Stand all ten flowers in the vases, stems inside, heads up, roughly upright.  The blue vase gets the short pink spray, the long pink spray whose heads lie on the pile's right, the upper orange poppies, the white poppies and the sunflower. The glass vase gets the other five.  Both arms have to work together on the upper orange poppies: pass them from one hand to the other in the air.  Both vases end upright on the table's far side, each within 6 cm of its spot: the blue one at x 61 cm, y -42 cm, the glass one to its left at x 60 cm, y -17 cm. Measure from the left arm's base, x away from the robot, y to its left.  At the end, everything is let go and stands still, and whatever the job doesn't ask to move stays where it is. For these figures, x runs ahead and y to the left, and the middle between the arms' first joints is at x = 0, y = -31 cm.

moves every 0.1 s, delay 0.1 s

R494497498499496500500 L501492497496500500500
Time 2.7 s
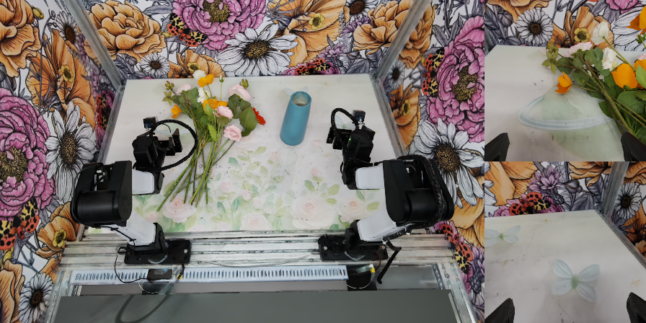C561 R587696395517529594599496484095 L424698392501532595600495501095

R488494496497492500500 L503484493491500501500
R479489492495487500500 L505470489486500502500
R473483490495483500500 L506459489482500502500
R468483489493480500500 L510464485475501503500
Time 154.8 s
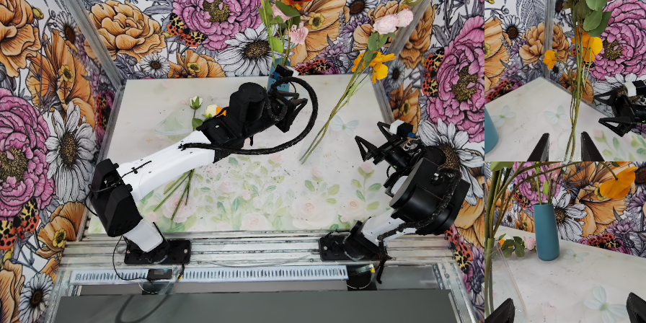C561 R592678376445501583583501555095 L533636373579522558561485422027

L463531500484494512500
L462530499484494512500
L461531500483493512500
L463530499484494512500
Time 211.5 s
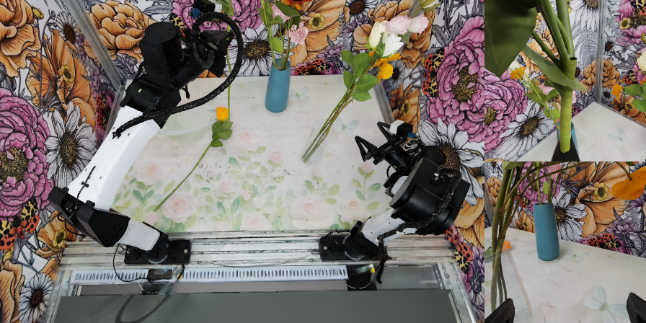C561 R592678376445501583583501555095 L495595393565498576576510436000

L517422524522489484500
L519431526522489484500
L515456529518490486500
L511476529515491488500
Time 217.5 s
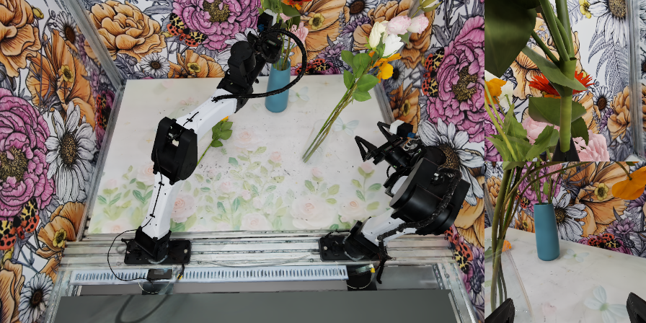C561 R592678376445501583583501555095 L524623436553471580585512448000

L522532514493501507500
L523538516491501509500
L521531513493501508500
L519533511492501508500
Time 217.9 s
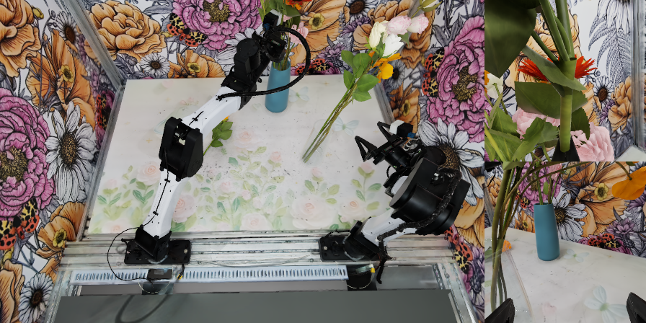C561 R592678376445501583583501555095 L528630441554479581584513447000

L519534510492501509500
L517526507494502506500
L516526507494502507500
L516527506494502507500
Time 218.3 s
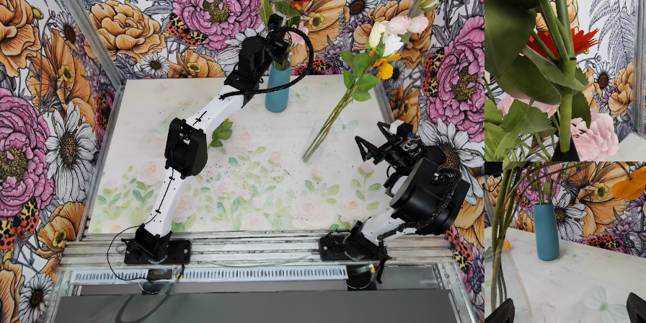C561 R592678376445501583583501555095 L530635444555487583583514447000

L516525506494502507500
L515523504495502505500
L514522503496502505500
L514522502496502505500
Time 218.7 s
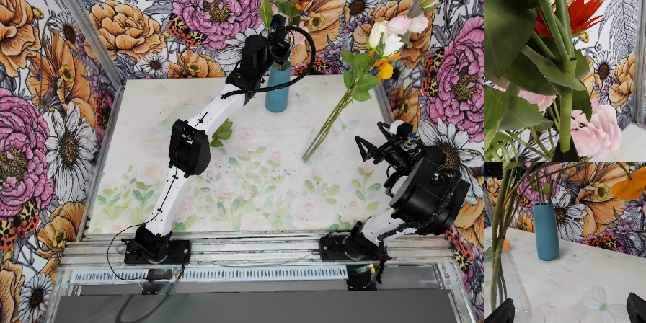C561 R592678376445501583583501555095 L531639446555493583583515446000

L514520503496502505500
L513520503496502505500
L514520502496502505500
L513521501496502505500
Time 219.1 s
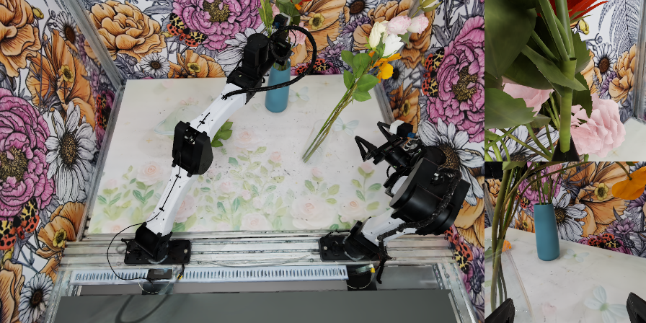C561 R592678376445501583583501555095 L532641447555497583583515446000

L512519500497502504500
L511518499498502503500
L511514499499502502528
L511512498500502502528
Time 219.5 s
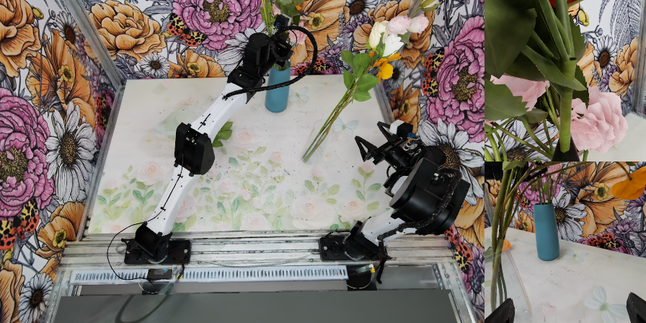C561 R592678376445501583583501555095 L532642448555500583582515445018

L511512498500502502519
L511513498
L510512498
L509510498
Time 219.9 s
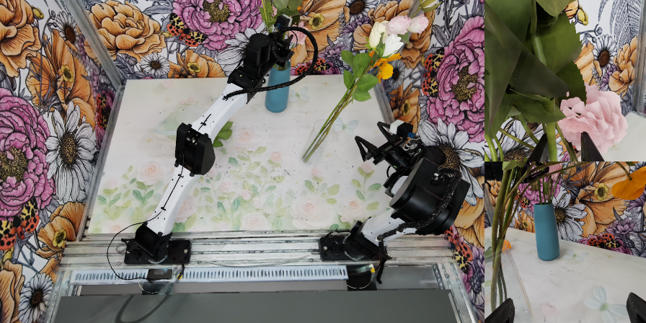C561 R592678376445501583583501555095 L534645448556501583582516445027

L506504498
L502498499
L499495500
L498496500
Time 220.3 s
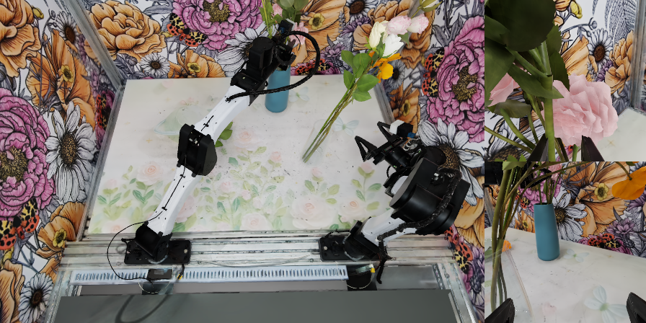C561 R592678376445501583583501555095 L535646447557501582581517444027

hold
L498502501
L499501501
L499502501
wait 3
L492498489
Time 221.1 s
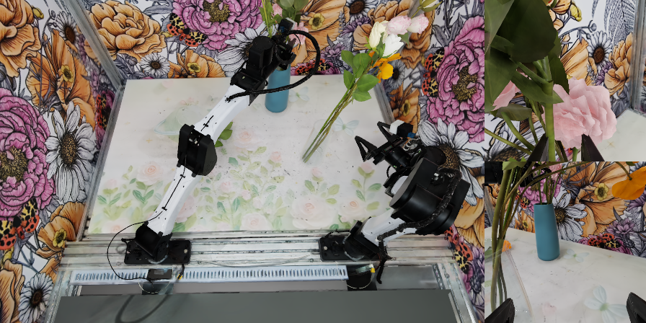C561 R592678376445501583583501555095 L535645447557501582581517444027

L484495478
L476485467
L471448460508500494500
L479428470514500490500
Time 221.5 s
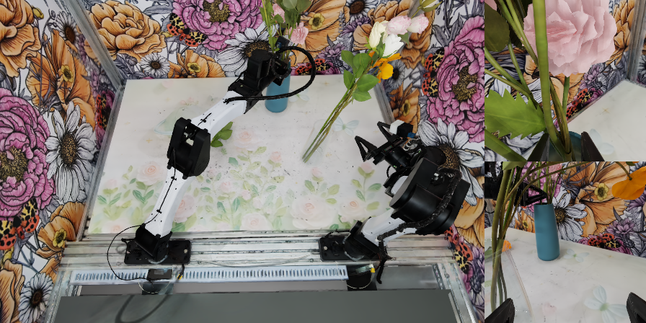C561 R592678376445501583583501555095 L530661440556518581580516442027

L487429481514500490500
L486445480512500492500
L478472473503499497500
L469484466498498500500
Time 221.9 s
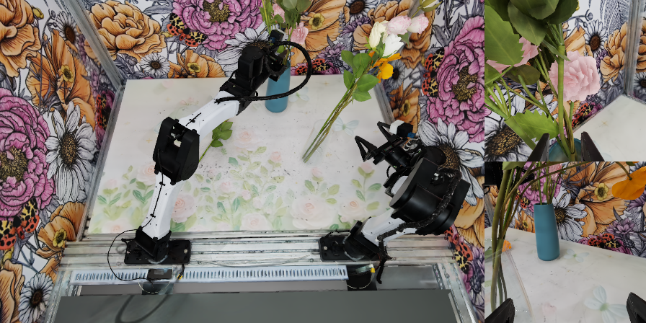C561 R592678376445501583583501555095 L526651434557510582580516443027

L466477464497498500500
L464479466494497501500
L463489470490496503500
L466500477489496504500
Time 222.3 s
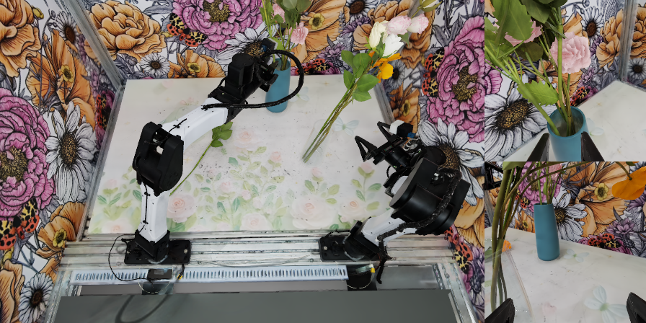C561 R592678376445501583583501555095 L518648423556517581580516442027

L463514480485495505500
L461522479482495507500
L464520480483495506500
L464517477483495506505
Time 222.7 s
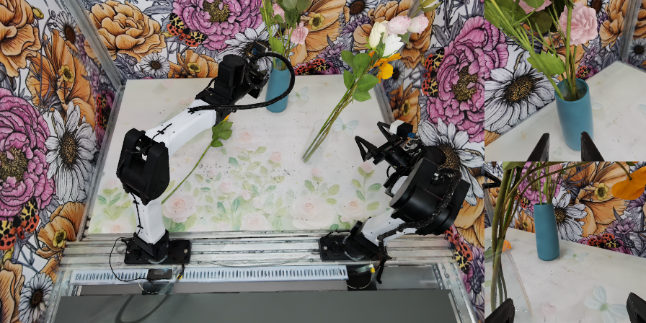C561 R592678376445501583583501555095 L509655418551534579581513442027

L463517474482495506505
L466517475484496506500
L464519474483495506500
L463522473481495507500
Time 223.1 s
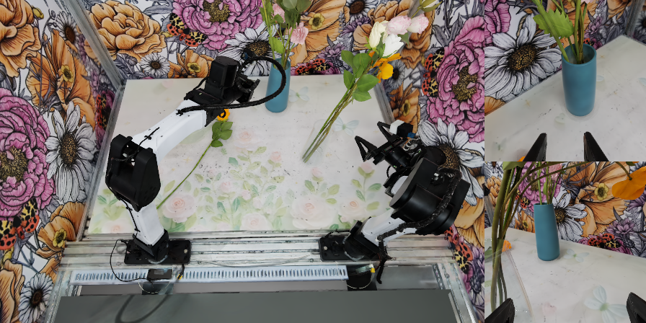C561 R592678376445501583583501555095 L500660412545549575582511443032

L466520475482496506500
L465521473482495507500
L463522471481495507500
L466519472483496506500
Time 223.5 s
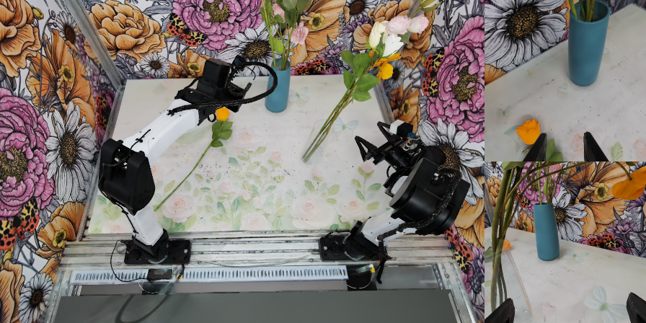C561 R592678376445501583583501555095 L492667406539564566583508444032

L464521471482495507500
L463523469481495508500
L466522470482496507500
L464522469482496507505
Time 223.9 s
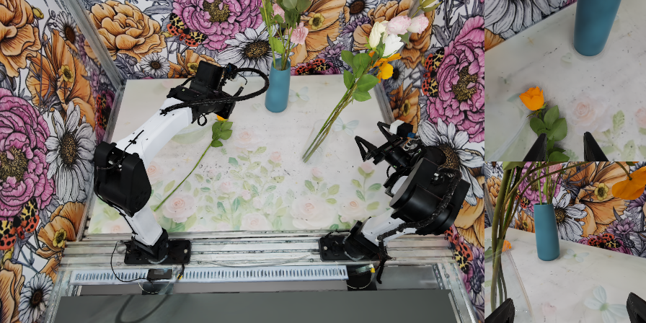C561 R592678376445501583583501555095 L482674400531577556584505446032

L463522467481496508505
L466520469483496508500
L465521467482497509500
L464522466481497509500
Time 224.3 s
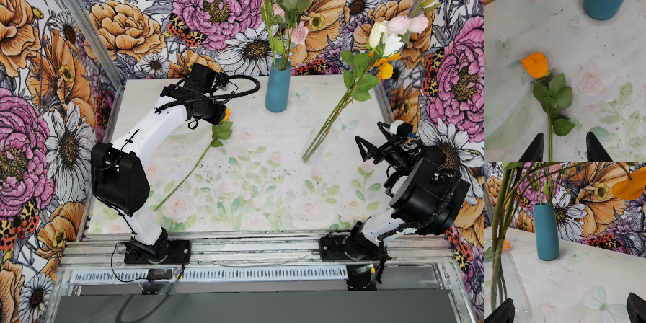C561 R592678376445501583583501555095 L474680394524587544586502449037

L466521468482497508500
L467521468482497508500
L470521469483498508500
L473521470483498508500
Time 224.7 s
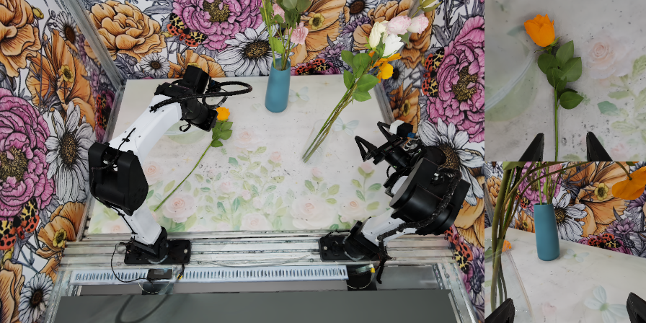C561 R592678376445501583583501555095 L466684388517593533588501452037

L475521473484498507500
L480518477487499506500
L482518479488499506500
L484519480488499505500
